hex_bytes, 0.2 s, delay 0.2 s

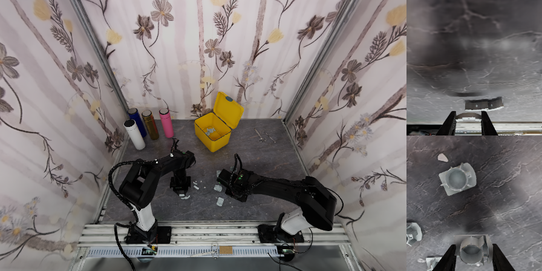R 175 854 309, 9 98 20, 91 0 -42, 41. L -105 865 316, 2 94 -34, 100 0 5, 28. Camera 897, 1 77 63, 100 -1 0

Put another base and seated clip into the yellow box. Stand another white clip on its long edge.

AB46FD7D08A992866AA578AD8327A67EB9C3A7FC53
